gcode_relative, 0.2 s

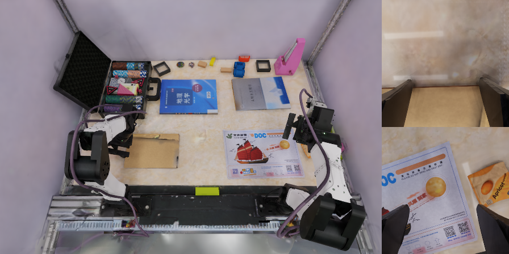R 251 -382 121, 60 -19 -78, -29 -96 1, 88. L 260 351 18, 3 50 -86, 100 -3 2, 88. Camera -158 27 953, 48 2 -88, 0 -100 -2

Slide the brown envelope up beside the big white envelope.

T2 G91 G1 X0.2 Y-0.8 Z-0.1 A-0.2 B0.0 C-0.1 S88.4
